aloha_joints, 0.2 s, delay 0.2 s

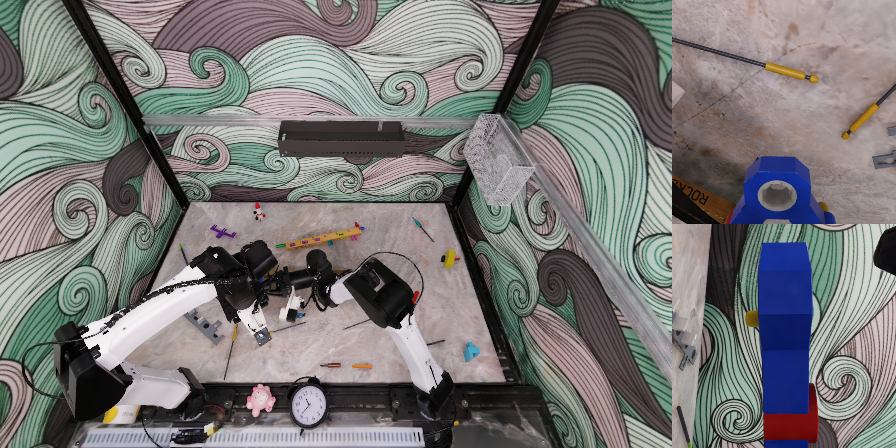R joints 44 132 68 64 -62 -98, 266 157 140, -27 96 1, -15 -5 99, 14. L joints -41 79 72 -79 -5 106, 186 158 178, 11 1 -99, -54 84 -5, 44. Camera -134 -53 896, 65 -1 -76, 0 -100 1
[-0.713, 1.379, 1.253, -1.375, -0.083, 1.843, 0.46, 0.768, 2.301, 1.194, 1.123, -1.077, -1.709, 0.15]

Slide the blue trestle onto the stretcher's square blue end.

[-0.713, 1.379, 1.253, -1.375, -0.081, 1.843, 0.45, 0.675, 2.229, 1.132, 1.121, -0.946, -1.571, 0.00]
